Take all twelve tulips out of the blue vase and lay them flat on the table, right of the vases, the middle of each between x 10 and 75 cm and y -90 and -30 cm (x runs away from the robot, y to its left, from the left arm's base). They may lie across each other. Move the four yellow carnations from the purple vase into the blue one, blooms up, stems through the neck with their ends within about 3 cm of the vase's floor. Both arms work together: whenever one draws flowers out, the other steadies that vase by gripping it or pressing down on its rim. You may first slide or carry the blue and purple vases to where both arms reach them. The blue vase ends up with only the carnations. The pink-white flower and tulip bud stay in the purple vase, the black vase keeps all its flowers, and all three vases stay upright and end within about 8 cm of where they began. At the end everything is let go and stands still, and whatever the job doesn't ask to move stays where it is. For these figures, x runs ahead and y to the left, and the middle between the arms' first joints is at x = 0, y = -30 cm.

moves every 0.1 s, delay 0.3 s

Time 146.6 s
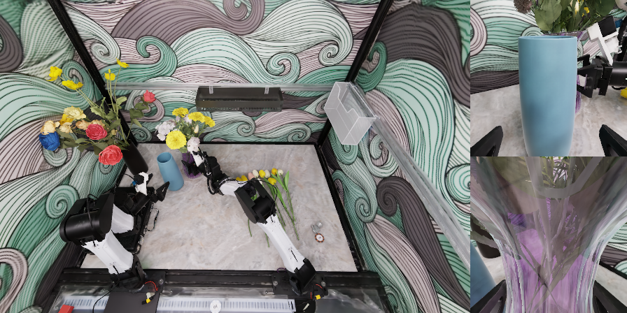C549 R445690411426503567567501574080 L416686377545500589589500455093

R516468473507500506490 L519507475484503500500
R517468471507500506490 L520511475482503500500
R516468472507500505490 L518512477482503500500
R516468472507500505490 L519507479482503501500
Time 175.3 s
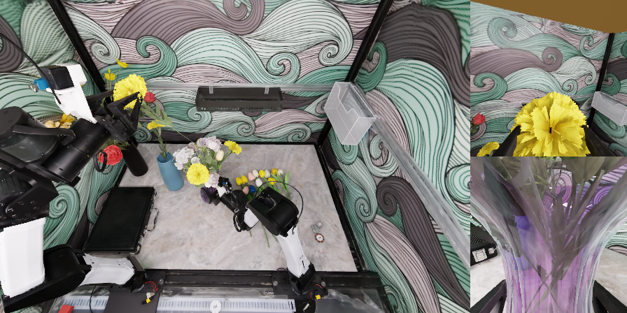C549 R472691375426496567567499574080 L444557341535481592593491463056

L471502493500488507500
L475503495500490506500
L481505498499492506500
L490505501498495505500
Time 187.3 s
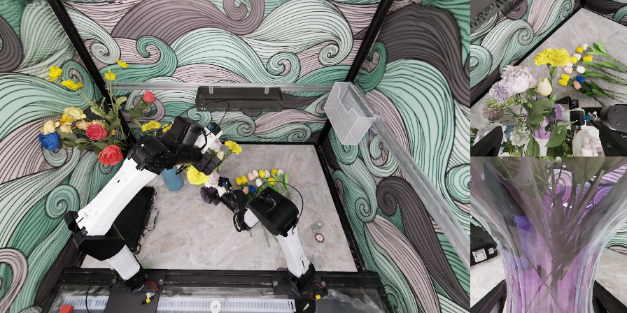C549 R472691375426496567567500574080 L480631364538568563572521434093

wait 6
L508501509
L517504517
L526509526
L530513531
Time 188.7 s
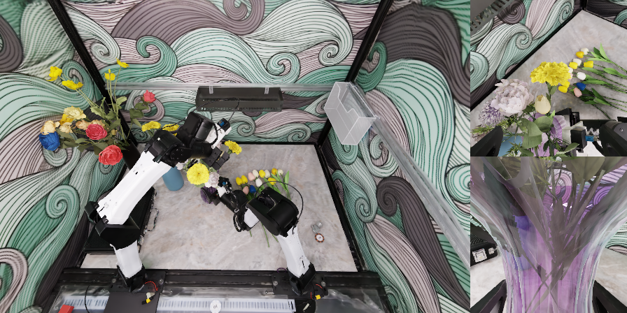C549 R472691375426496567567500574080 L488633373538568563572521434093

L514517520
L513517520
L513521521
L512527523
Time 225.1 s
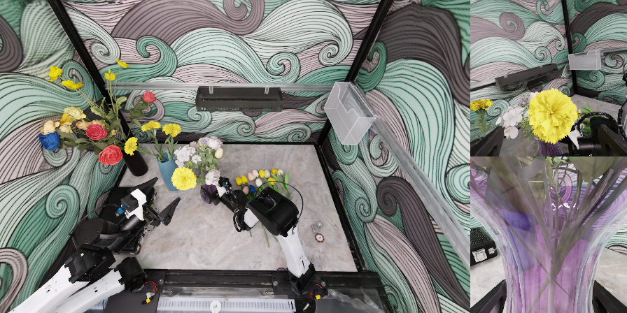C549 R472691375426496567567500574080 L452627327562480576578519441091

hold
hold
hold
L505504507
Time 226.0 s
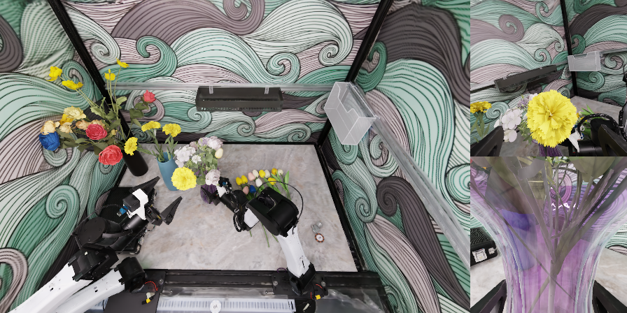C549 R472691375426496567567500574080 L454628329563479575578520440091

L507491510503501497500
L507493512
L506495510
L505494508
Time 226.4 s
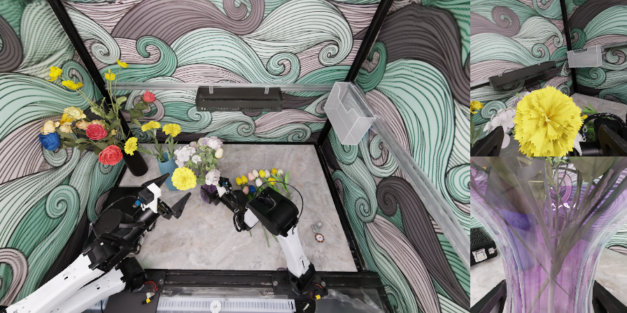C549 R472691375426496567567500574080 L459631335564480575577521440091

L504493507
L504492508
L504492509
L503491509
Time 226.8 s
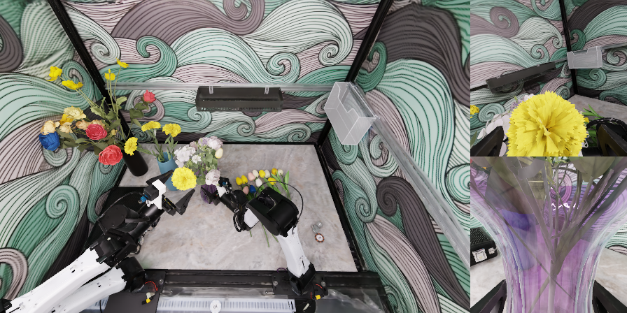C549 R472691375426496567567500574080 L461631338564480574577521439091

L501489506
L499487504502499498500
L498486502502499498500
L498486502502499498500
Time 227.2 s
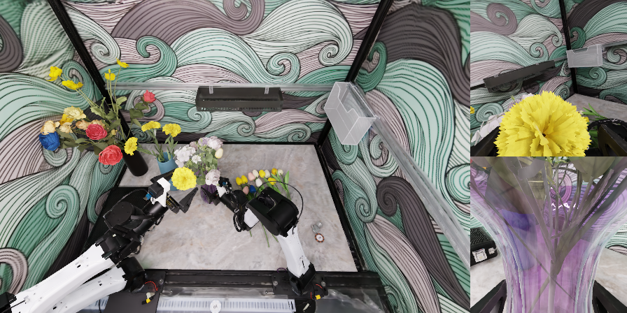C549 R472691375426496567567500574080 L463633340564481574576521439091

L498486502502499498494
L498487502502499498494
L498489501501499498489
L499494501500499499489
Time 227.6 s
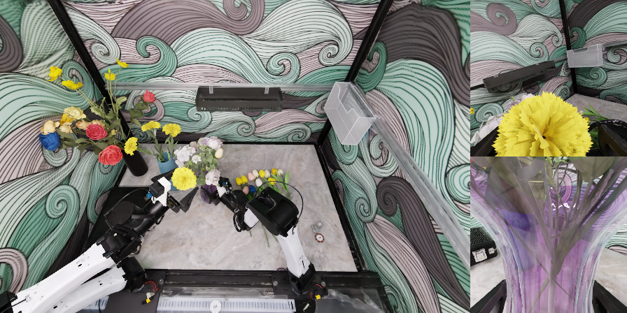C549 R472691375426496567567500574080 L463632340564481574576521439090

L499498501500500499489
L500502501499500500489
L500503501499500500489
L501503500499500500489
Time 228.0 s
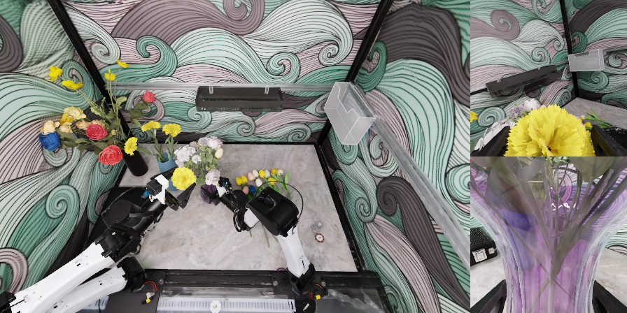C549 R472691375426496567567500574080 L463629340564478574577521440075

L501503500499500500489
L500502500499500500489
L500502500499500500489
L500502500499500500489
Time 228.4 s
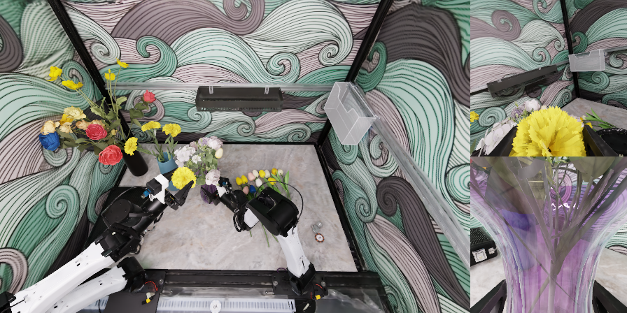C549 R472691375426496567567500574080 L463629341563478574577521440059

L500503500500500501489
L500503500500500501489
L500503500500500501494
L500503500500500501494
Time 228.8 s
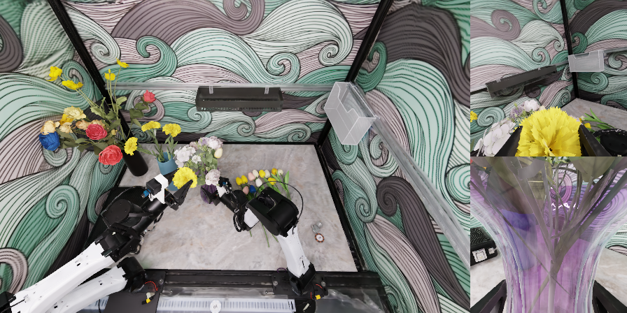C549 R472691375426496567567499574080 L463628340564478574577520440052

L500503500500500501494
L500503500500499501504
L500503500
L500503500
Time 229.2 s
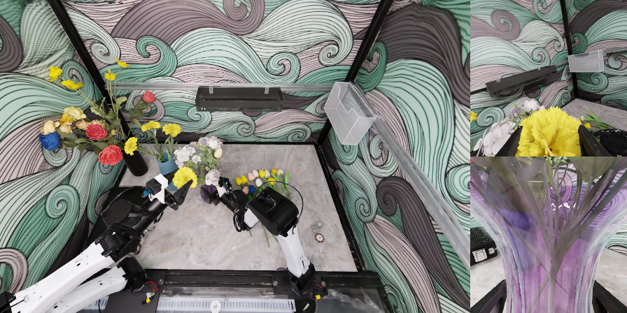C549 R472691375426496567567499574080 L463628340564478574577520440052

L500503501
L500503501
L500503501
L499502501
L499502501
L499502501
L500502501
L500502501
L499502501
L500502501500500501531
L500502501500500501531
L501501500499501500518
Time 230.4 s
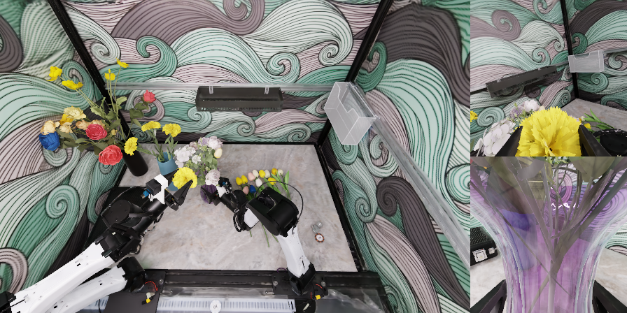C549 R472691375426496567567499574080 L463629340563477574577520440052

L502496498499502498500
L501494498500502497500
L501494498500502497500
L501496500500502497500
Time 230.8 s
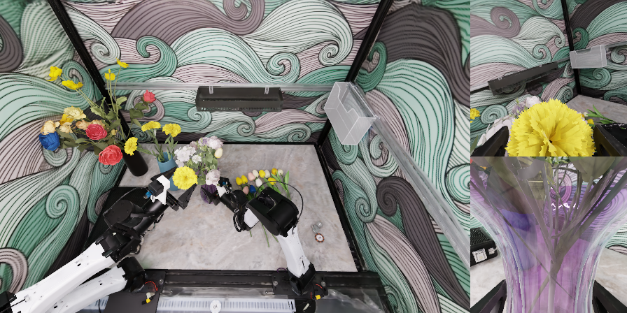C549 R472691375426495567567500574080 L463631341563480575578523441081

L501499501500502497500
L501501502501502497500
L501504503
L501506502
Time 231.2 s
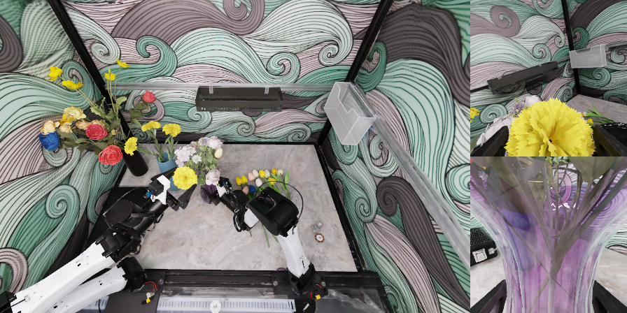C549 R472691375426495567567500574080 L463631341563480575578522441081

L501503501
hold
L499496499
L499497500
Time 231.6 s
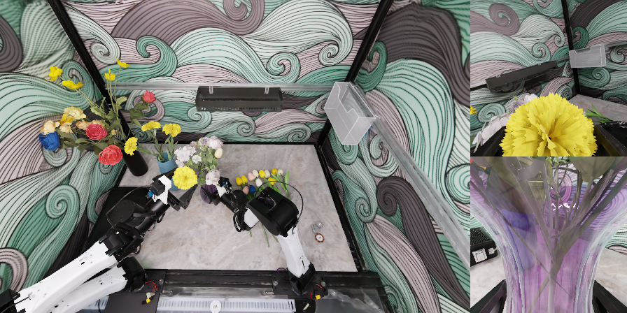C549 R472691375426495567567500574080 L463633342563480575577522440081

L499498500500500499495
L499499500500500499495
L500500499500500499490
L500500499500500500490
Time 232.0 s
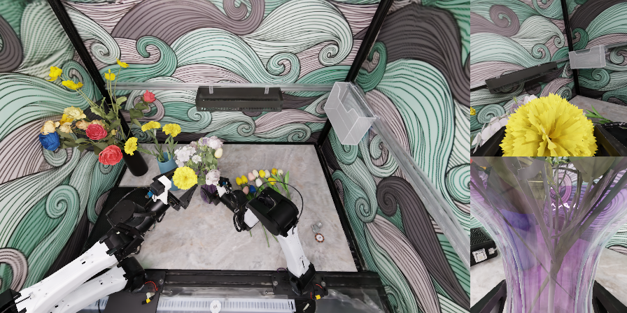C549 R472691375426495567567500574080 L463632342563479575577521440080

L500500500500500500490
L500500500500500500490
L501500500500500500490
L500500500500500500490
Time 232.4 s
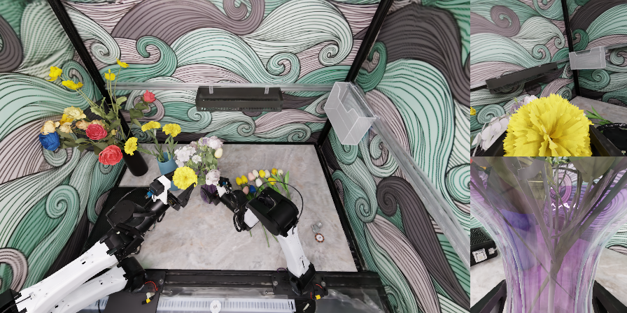C549 R472691375426495567567500574080 L463632342563478574578521440067

L500500500500500500490
L500500500500500500495
L500500500500500500495
L500500500500500500495
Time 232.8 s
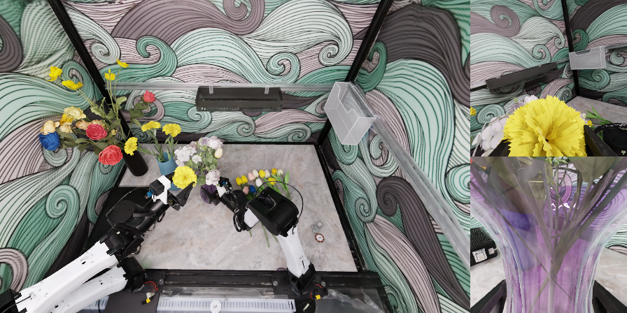C549 R472691375426495567567500574080 L463632342563478574578521440060

L500500500500500500505
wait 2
L499490496
L497480492499499499500
L495470490498498498500
L493461488497497497500
L490457489496495496500
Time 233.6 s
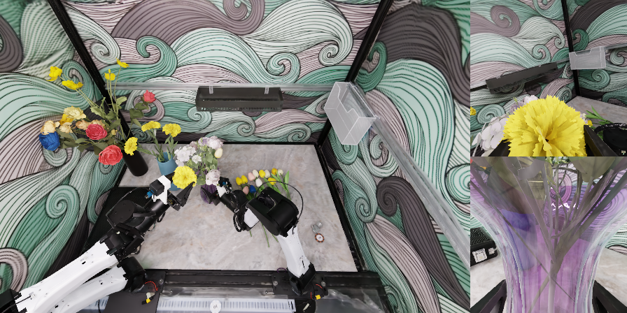C549 R472691375426495567567500574080 L463632342563479575577521440060

L488460491495494497500
L487463494493493497500
L486464496493492497500
L485460497492491497500
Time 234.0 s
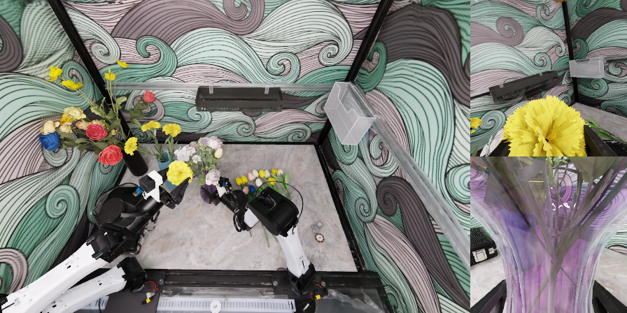C549 R472691375426495567567500574080 L462619337562476575579517441060

L484457498491491497500
L483453499490490496500
L482453499490490496500
L484453500490490497500
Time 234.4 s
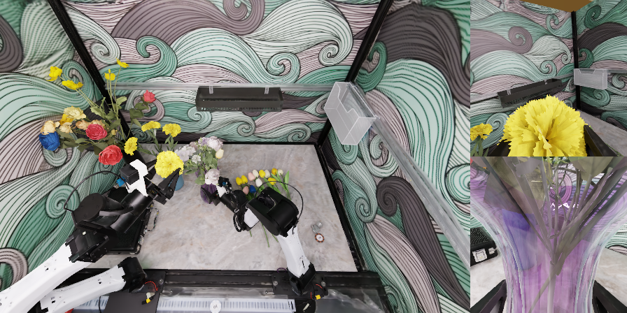C549 R472691375426495567567500574080 L458604334557475579582510444060

L485455502490491498500
L487454503490492499500
L488455502491492500500
L485457502492492501500
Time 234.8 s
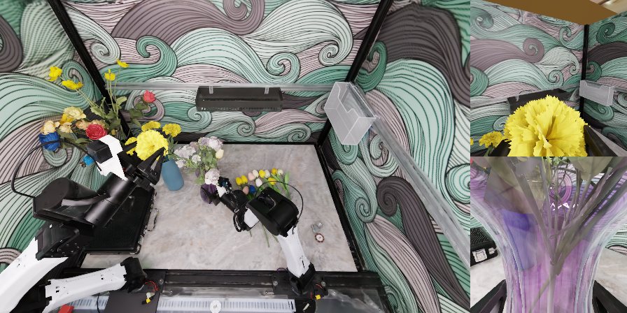C549 R472691375426495567567500574080 L453583333548474584587499450060

L481460503492491502500
L471474506493487505500
L465489508494486507500
L463502511494484510500
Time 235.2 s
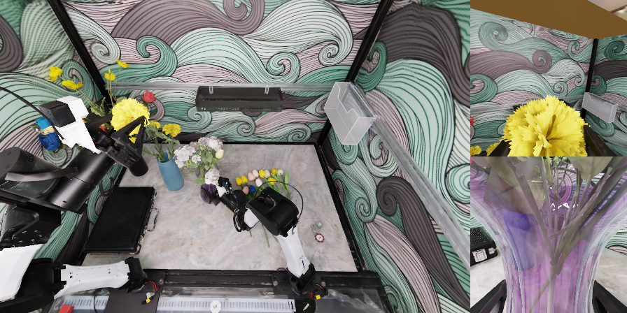C549 R472691375426495567567500574080 L448561332541474588589491456060

L463507512495485510500
L466506507497488508500
L476511508497491509500
L485510506497495508500
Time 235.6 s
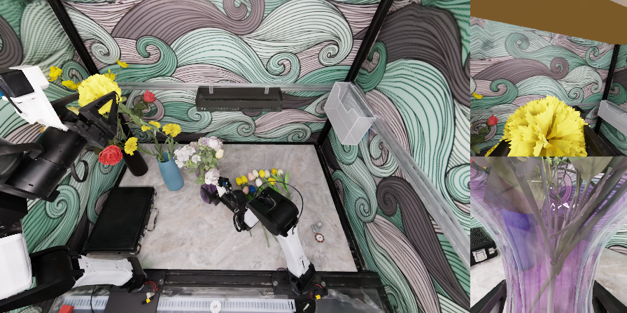C549 R472691375426495567567500574080 L436552334526476593595489470060

L488506504498497506500
L490504501499499505500
L493502501499500504500
L495503501499500504500
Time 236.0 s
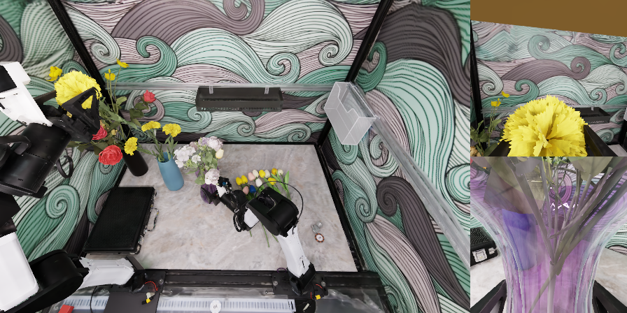C549 R472691375426495567567500574080 L426552337514478597599494485060

L496503501499500503500
L496504502499500503500
L495504502499500503500
L496504502
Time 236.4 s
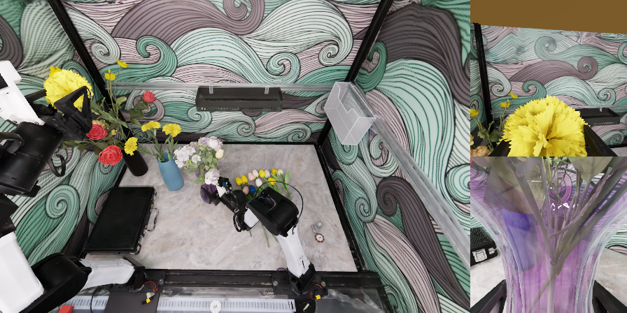C549 R472691375426495567567500574080 L422552337510477597599496488060

L500503501
L504504500498502501500
L505504500
L502504500
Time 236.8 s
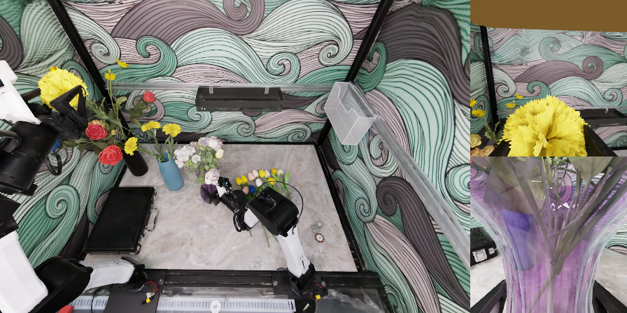C549 R472691375426495567567500574080 L419552338508477597600498491060

L500503501
L499503501
L500502502
L500502502
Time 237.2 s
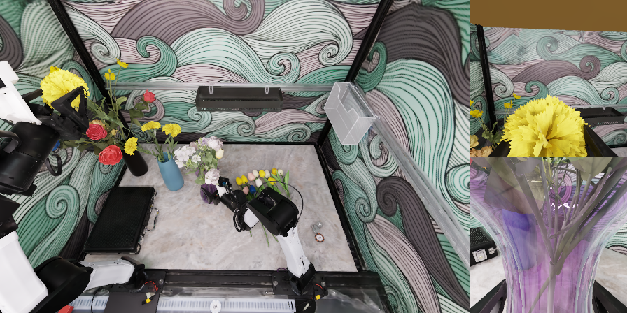C549 R472691375426495567567500574080 L420552338510477597599498489060

hold
hold
hold
L500499498
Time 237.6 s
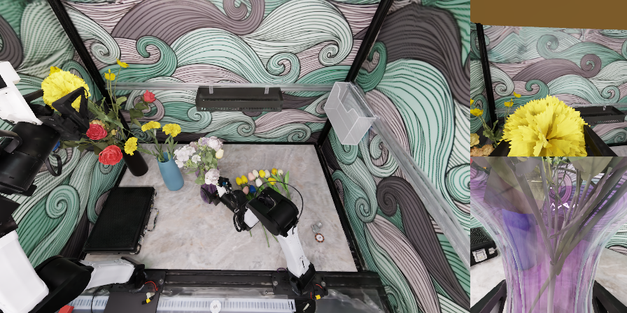C549 R472691375426495567567500574080 L420553338510479597599499490060

L500499498
hold
L500499498
hold
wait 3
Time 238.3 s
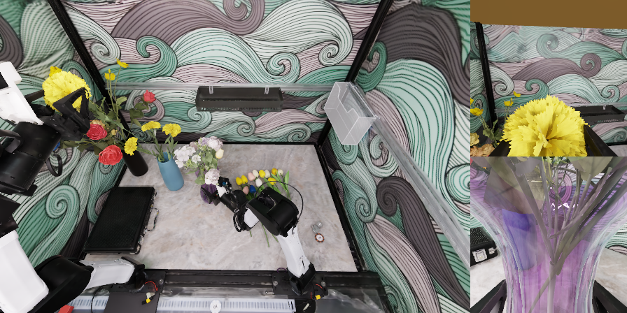C549 R472691375426495567567500574080 L420553338510479597599498490060

hold
hold
hold
hold
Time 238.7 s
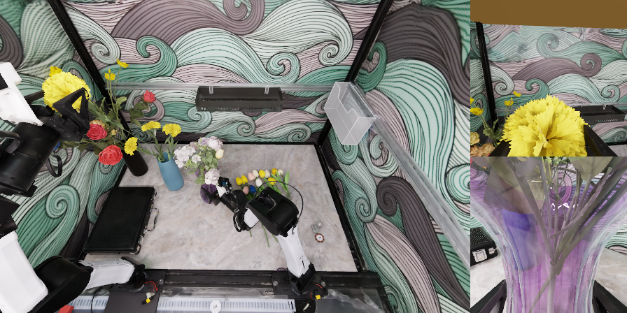C549 R472691375426495567567500574080 L420553338510479597599498490060

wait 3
L502502510
L505505520498500501500
L507512532496499502500
L508516538494499502500
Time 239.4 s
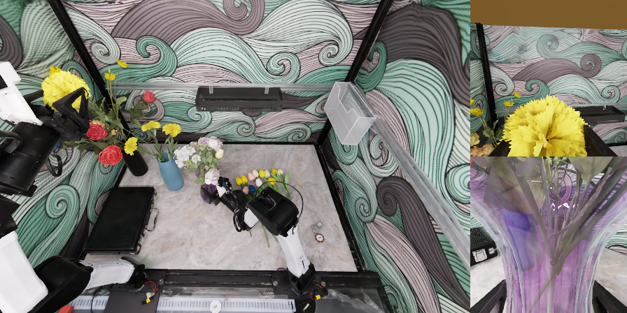C549 R472691375426495567567500574080 L420553338510478597599498490060

L508519538493499503500
L508519538492499503500
L507520537492499503500
L506519535492498502500
